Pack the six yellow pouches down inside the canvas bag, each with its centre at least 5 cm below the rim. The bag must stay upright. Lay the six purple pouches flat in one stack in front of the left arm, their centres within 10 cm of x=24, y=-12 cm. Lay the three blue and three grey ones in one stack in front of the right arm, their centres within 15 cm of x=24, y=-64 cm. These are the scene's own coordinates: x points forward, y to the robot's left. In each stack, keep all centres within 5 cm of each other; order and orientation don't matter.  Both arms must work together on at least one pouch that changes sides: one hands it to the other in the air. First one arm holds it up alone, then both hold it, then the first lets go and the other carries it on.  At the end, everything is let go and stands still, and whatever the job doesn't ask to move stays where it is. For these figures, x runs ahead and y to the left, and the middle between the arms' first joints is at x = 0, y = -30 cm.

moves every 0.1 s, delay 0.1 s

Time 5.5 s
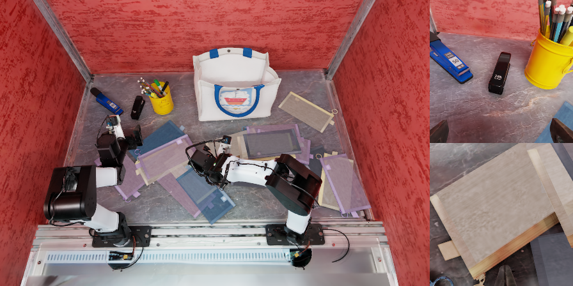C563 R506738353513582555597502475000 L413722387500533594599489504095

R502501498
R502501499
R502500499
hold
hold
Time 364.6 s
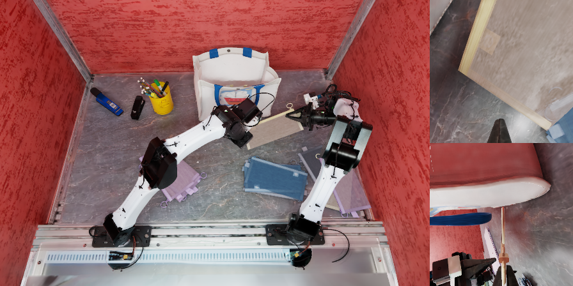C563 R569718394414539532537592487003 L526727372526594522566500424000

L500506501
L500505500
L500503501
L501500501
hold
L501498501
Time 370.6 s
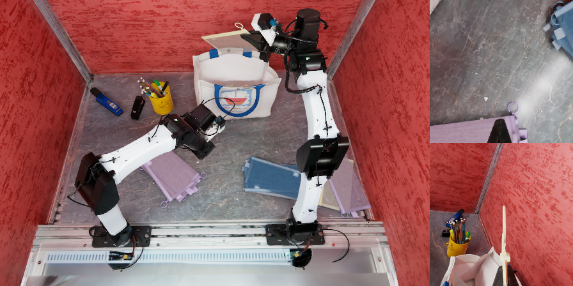C563 R520640414411513545536458583003 L491711354526594522565499424000

R503550520497504487497
R504558520494504486497
R504558520493504486497
R505561520492505485497
R506563519492505484497
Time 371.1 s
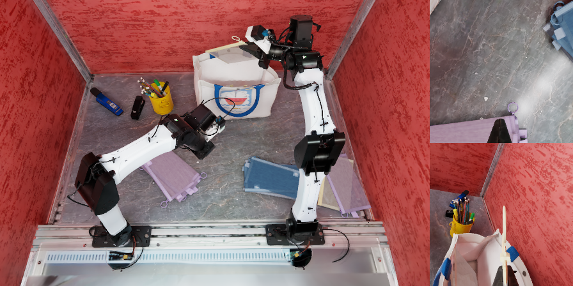C563 R520654416414527543530458586003 L491711354526594522565499424000

R506559517493505484497
R506558517493504484497
R506554516493504485497
R506550515494504486497
R506547514494504488497
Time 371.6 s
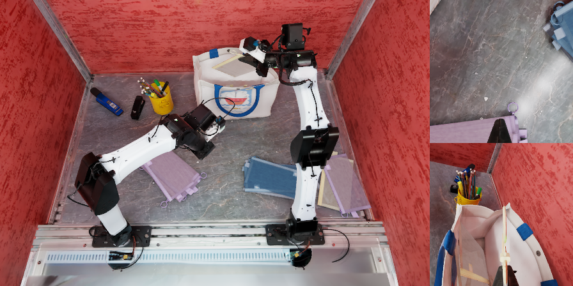C563 R521669418420543541524460589003 L491711354526594522565499424000

R506539513496503490497
R505534513497503492497
R505531513497503492497
R504529513497503493497
R503529513497503493497
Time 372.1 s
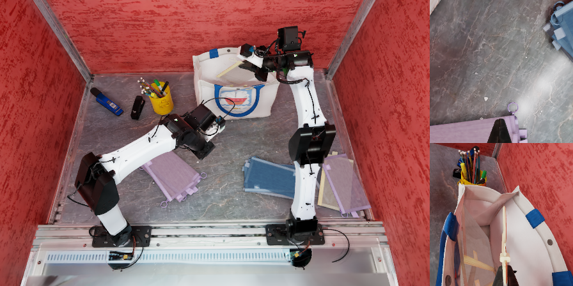C563 R522676419423550539521462590003 L491711354526594522565499424000

R503530512497503494497
R504529512497503494497
R504528512497503494497
R504527512497503495497
R503524512497503496497
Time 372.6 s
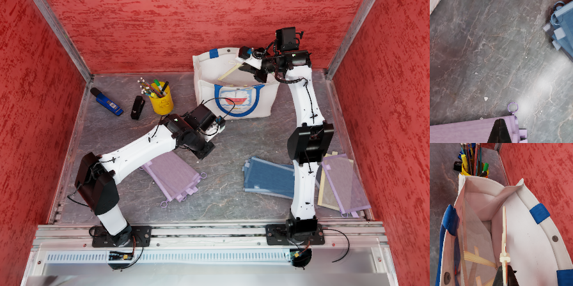C563 R522679419425554538519463591003 L491711354526594522565499424000

R503520512498503497497
R503519511499503497497
R503518512499503497497
R503519512499503497497
R502518511499503497497
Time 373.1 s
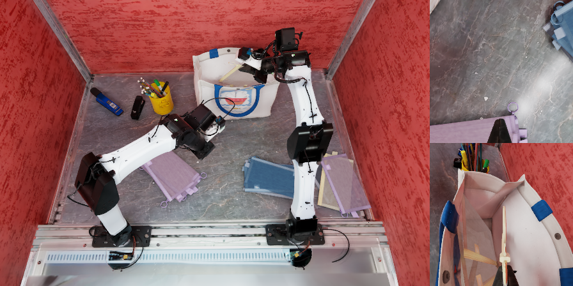C563 R523681420426556538520463591003 L491711354526594522565499424000

R501513508499502498497
R500506504
hold
hold
hold
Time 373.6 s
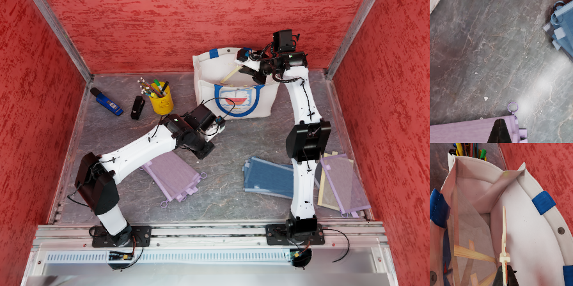C563 R523685422428557539520463591003 L491711354526594522565499424000

hold
hold
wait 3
R500499499500500501521
R500499499500500501521
R500497499500500501516
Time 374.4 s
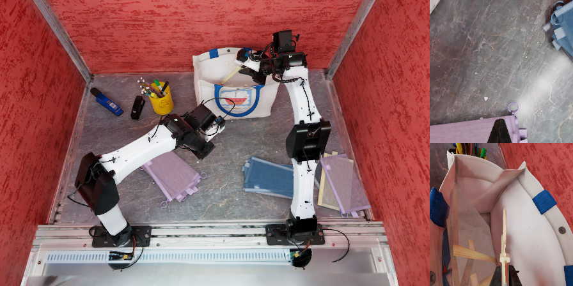C563 R523687422428558539520464591022 L491711354526594522565499424000

R500493500
R500492500
R500492500
R510487496502500502508
R519482492503501503508
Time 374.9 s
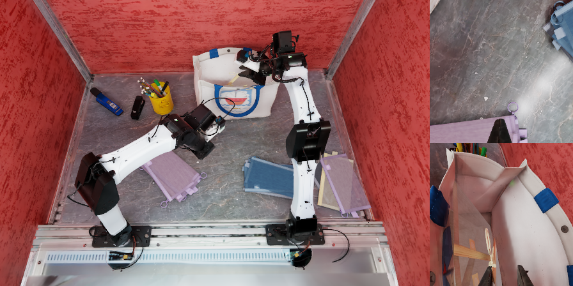C563 R523686422428557539520464591026 L491711354526594522565499424000

R533471482503500504507
R546459475505500506500
R545466469503503503500
R536484462497506500500
R526502458492507497500
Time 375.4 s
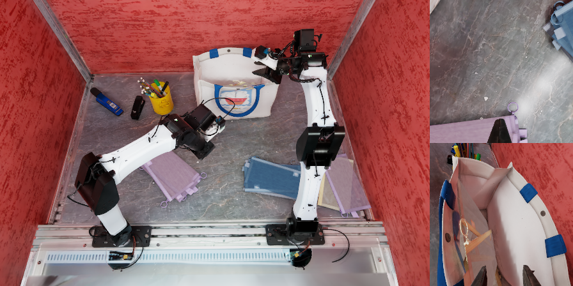C563 R539677415428553544528465589033 L491711354526594522565499424000

R522511461490509495500
R526515466489510493500
R531517466488513492506
R535517465487515492506
R533518463487515492500
